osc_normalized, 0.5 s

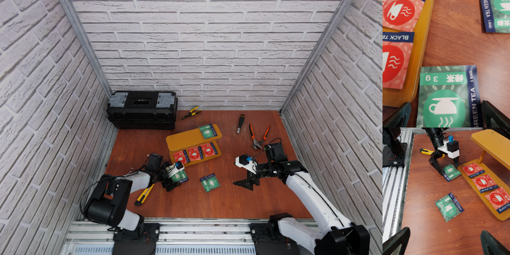R 207 -140 185, 15 80 -58, 98 -19 -1, 89. L 260 146 16, 30 -59 -75, -91 -42 -3, 88. Camera -115 62 931, 61 0 -79, 0 -100 0

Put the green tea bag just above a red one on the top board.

[0.000, 0.000, 0.000, 0.000, 0.000, 0.000, -1.00, 0.008, -0.009, 0.008, -0.007, 0.004, 0.005, -1.00]
